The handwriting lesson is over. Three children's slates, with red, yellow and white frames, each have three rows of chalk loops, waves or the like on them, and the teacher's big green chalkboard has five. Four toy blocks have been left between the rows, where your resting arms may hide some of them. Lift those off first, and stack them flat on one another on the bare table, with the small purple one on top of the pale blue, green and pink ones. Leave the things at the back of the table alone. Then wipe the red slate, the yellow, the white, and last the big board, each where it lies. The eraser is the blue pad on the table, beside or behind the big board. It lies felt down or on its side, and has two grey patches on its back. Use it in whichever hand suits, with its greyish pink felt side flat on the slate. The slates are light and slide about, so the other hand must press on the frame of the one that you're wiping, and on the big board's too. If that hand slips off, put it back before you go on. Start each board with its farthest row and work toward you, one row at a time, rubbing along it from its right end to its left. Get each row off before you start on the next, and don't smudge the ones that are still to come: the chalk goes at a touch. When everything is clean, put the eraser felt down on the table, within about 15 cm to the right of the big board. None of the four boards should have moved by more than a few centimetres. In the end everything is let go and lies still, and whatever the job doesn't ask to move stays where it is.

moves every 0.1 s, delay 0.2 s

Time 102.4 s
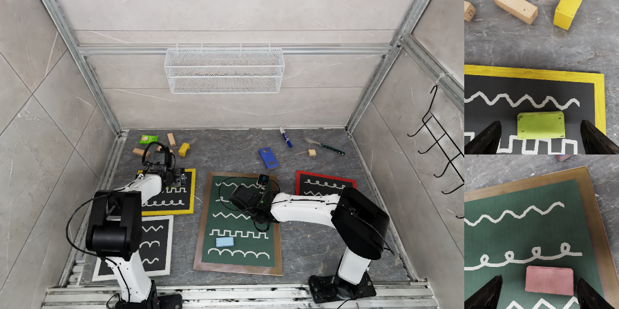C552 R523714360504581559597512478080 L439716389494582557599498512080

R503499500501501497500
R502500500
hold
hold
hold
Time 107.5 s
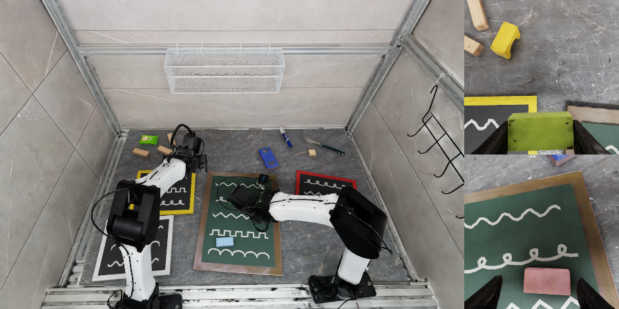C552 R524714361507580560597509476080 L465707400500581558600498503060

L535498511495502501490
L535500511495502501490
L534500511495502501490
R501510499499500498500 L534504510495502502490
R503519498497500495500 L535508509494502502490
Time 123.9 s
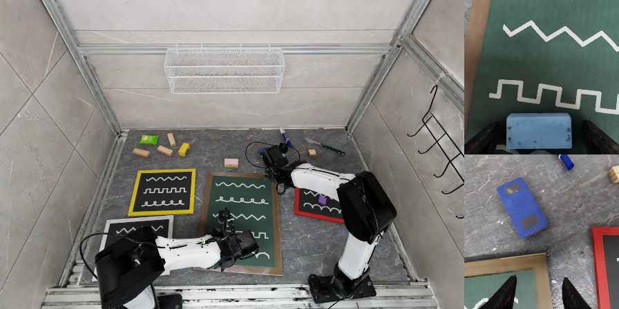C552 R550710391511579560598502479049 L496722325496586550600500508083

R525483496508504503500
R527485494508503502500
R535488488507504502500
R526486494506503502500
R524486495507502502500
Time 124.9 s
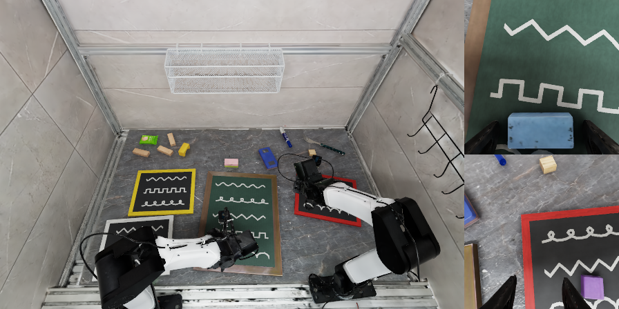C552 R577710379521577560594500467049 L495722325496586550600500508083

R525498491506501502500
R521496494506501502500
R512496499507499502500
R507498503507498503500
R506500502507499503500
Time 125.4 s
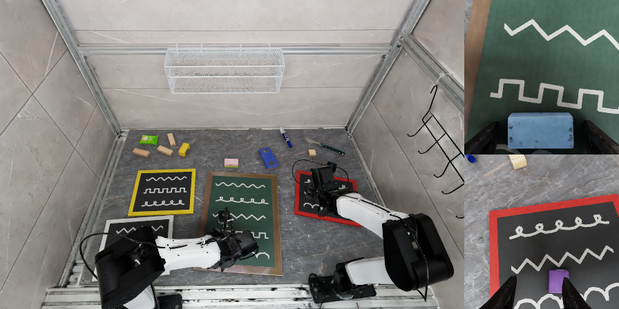C552 R589712373524577559593500463049 L495722325496586550600500508083

R505499503507499503500
R502496505508499503500
R502494507508499502500
R501494507508499502500
R502494507507499502500
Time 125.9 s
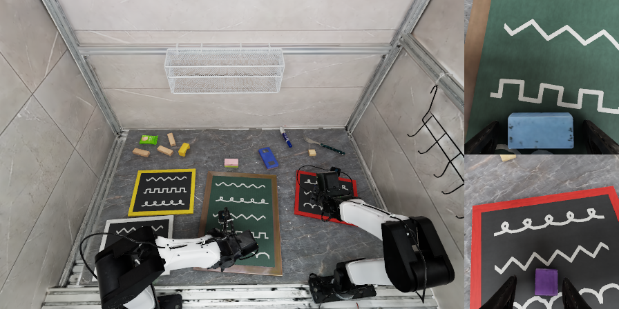C552 R592716371524577559593500462049 L495722325496586550600500508083

R502495505507499503500
R501494506506499503500
R499493506506499502500
R497491508506499502500
R496491507506499502500
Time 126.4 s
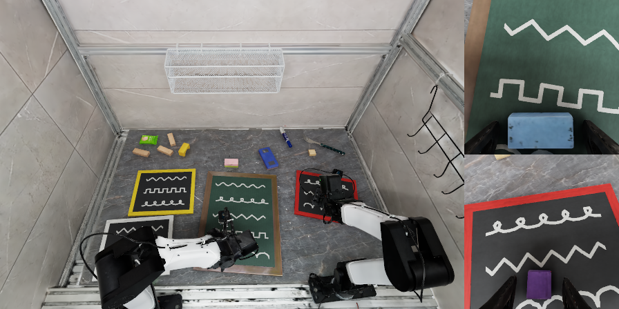C552 R594718370524576560592501462049 L495722325496586550600500508083

R496491506506499502500
R497492506505499502500
R497492505505499502500
R497494504504499501500
R498496502
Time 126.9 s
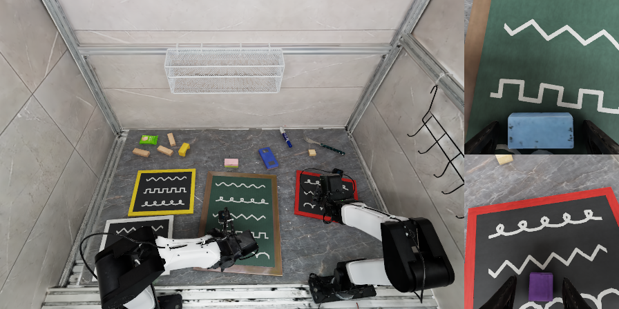C552 R594716371523575562593503462049 L495722325496586550600500508083

hold
hold
hold
hold
L500500500500500500461
L500500500500500500461
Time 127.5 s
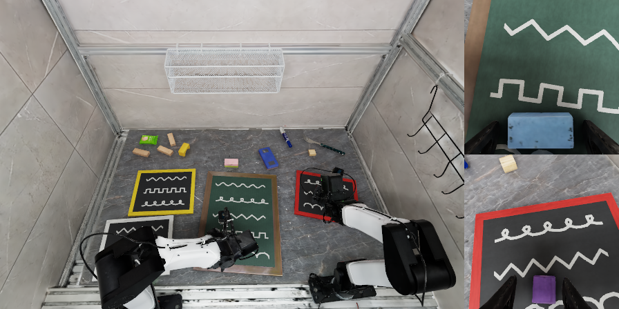C552 R593715372522573564593505463049 L495722325496586550600500508083

L500500500500500500480
L500500500501500500485
L500500500501500500485
L500500500501500500485
L505477504504500493490
L510453507508500486490
L510452521508500486490
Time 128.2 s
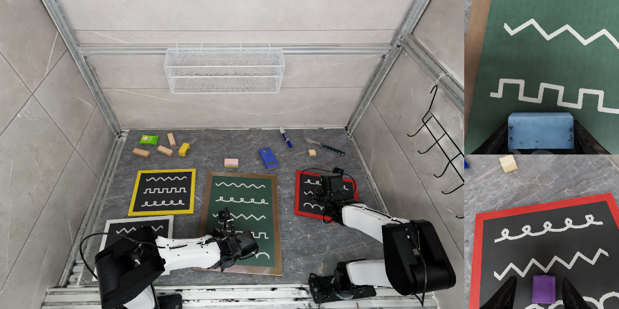C552 R593715372522573564593505463049 L495722325496586550600500508060

L509464534506501491490
L507482544502502498490
L510490532501504500490
L514492533501506499490
L514492537501506499490
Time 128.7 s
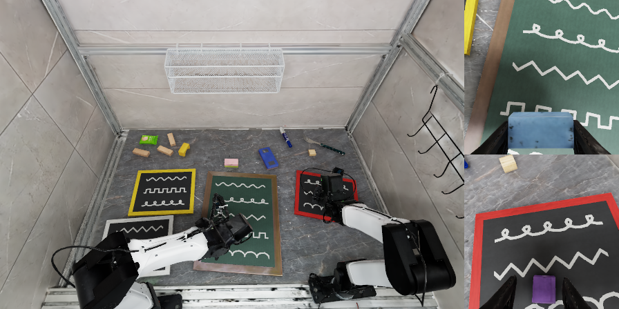C552 R593715372522573564593505463049 L495710335504583556599488511060

L515491547502506499490
L514491540502505499490
L515490539503506499490
L515490542502506499490
L515490549502506500490
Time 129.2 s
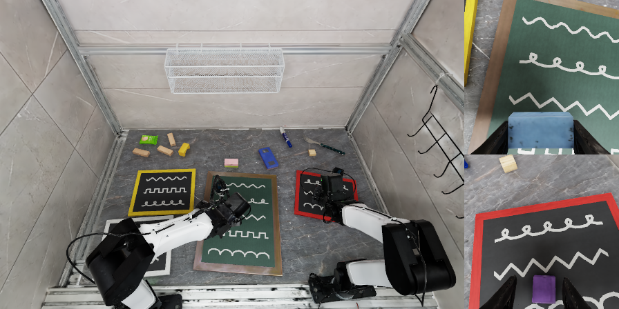C552 R593715372522573564593505463049 L496709348503584554599491509060

L512491540502505499490
L511492538502506500490
L510493539501506500490
L512492548501506501490
L509494538501505501490
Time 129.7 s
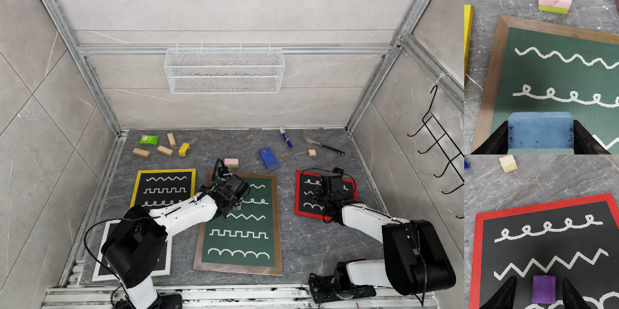C552 R593715372522573564593505463049 L498707363504584554600492506060

L508495537501505501490
L507495537500505501490
L509494547501505501490
L507495538501504501490
L505496536500504502490
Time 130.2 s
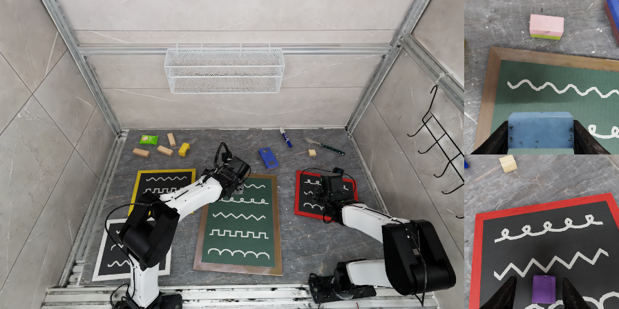C552 R593715372522573564593505463049 L499706379503584554600494504060

L506496537500505502490
L508495546500505502490
L506497536500505501490
L503500535500504501490
L503502534499505502490
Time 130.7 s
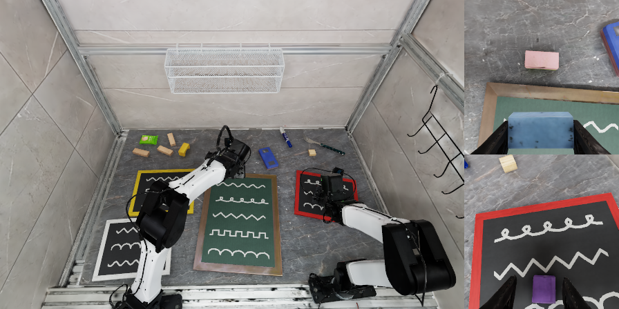C552 R593715372522573564593504463049 L500704395503584554600496502060

L507502539500505501490
L505503533500504501490
L503508524499504501490
L504511518499504501490
L505511517500503500490
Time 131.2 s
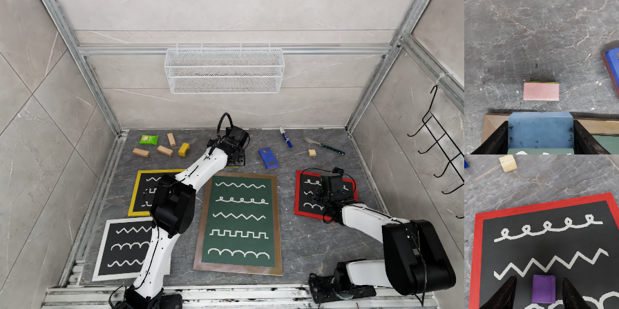C552 R593715372522573564593504463049 L500705406502585553600498500060

L505511515
L505508515
L505506515502502499490
L505504515503502499490
L505504514503503499490
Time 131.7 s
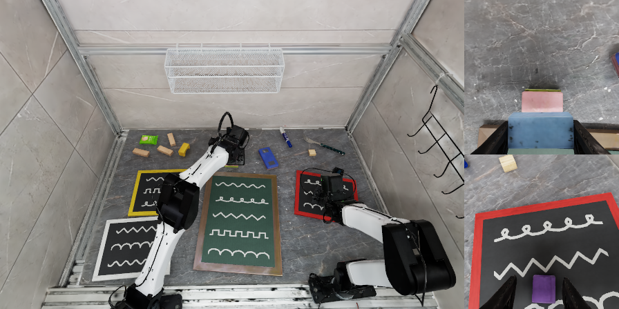C552 R593715372522573564593504463049 L500710410502586552600499499060

L505505515502503499490
L505503515503502499490
L505501512503502498490
L504501508
L505500508502502499490
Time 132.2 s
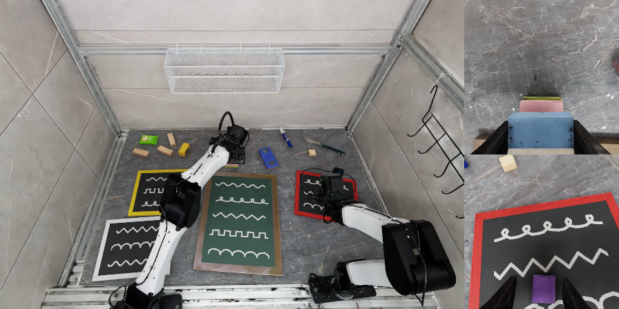C552 R593715372522573564593504463049 L500712412502585552600499498060

L504500508
L504499508502501499490
L503500506
L503500505
L502499503
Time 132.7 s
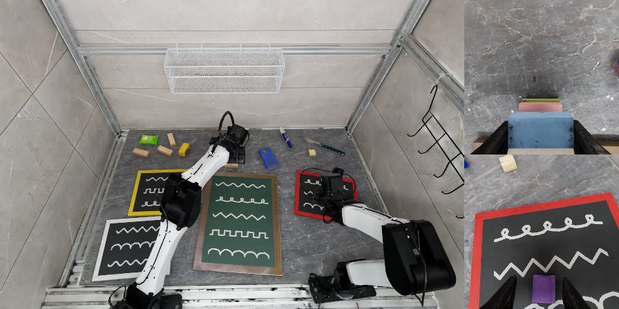C552 R593715372522573564593504463049 L501712413502585552600499497060

L502498503
L501498502
L501498502
hold
hold
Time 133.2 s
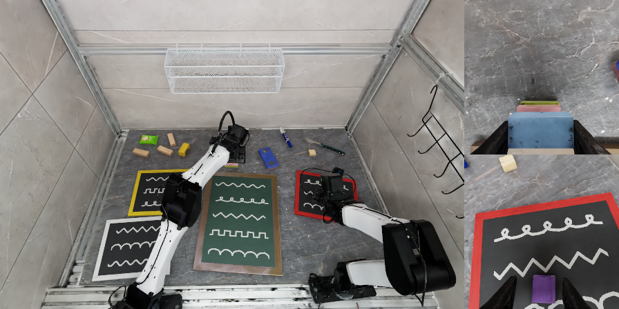C552 R593715372522573564593504463049 L501712414503585553600499497060

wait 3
R500507499497500500500 L500504500
R500513497496499500500 L500507500499500500490
R500517496494499500500 L499510499
R500520495494499499500 L498513498
R499517496495499500500 L498512498498500501490
R499515497496499500500 L498513497497500502490
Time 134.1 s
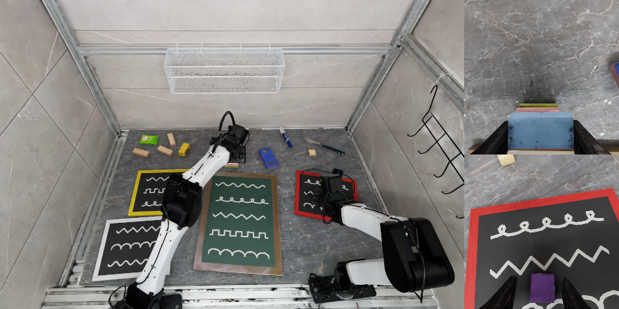C552 R594719371523576561593502463049 L502712415504584554600498497060

R499510500 L498513495496500502490
R499509501498499501500 L498513495496500502490
R499509501 L498509495497500502490
R499510501498499501500 L498506495
R498511500 L498506495
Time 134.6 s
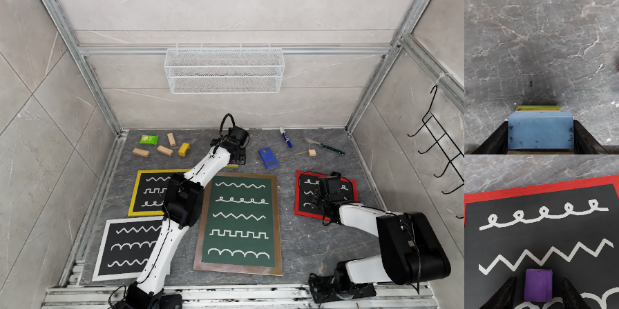C552 R594722369523578558593500463049 L502716415503585552600499497060

R498509501 L498506495
R498506501 L498506495
R498504503 L498506495
R498504502 L498506495
R498504502 L498506495
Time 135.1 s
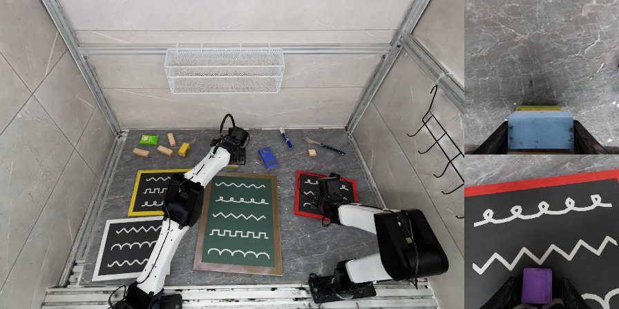C552 R594724369523578557593499463049 L502716415503585552600498497060

R498504502 L497506495
R498504501 L498505495
R499502501 L498503496
L499499498
L499499499
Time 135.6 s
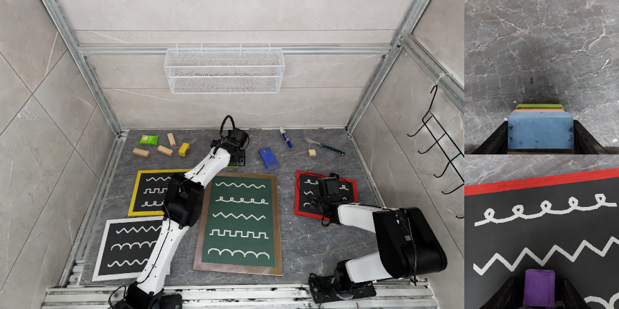C552 R593724369522579557593500464049 L501718414502586551600499497060

L499499498
L499499498
L499499498
L499499498
L499499498
L499499498
L499499498
L498499498
R500500500499500499463 L498499498499500500525
R500500500499500499463 L499499498499500500525
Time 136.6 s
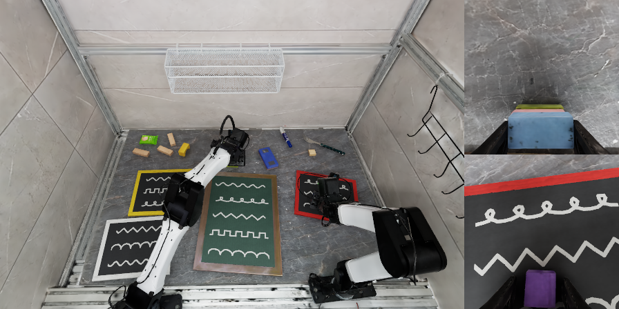C552 R593724369522579558593501464049 L501718414502586551600499497060

R500500500499500499482 L500498499499500500519
R500499500499500500485 L502494503
R500500500499500500485 L503493505
R500499500499500500485 L504492506503500498500
R499477506506500500490 L504470507507500496500
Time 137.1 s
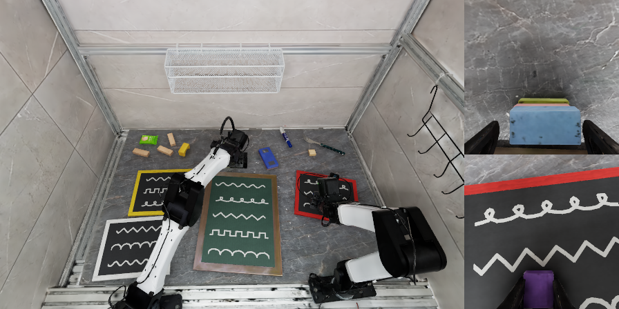C552 R593725369522579557593500464028 L500719412501588548600501497084

R498454511513500501490 L504451506510500495500
R486439514509499501490 L497437500511500494500
R476432516502498500490 L490428492511500493500
R465452515496497500490 L481445482507499494500
R464476507492498499490 L475467477503499496500
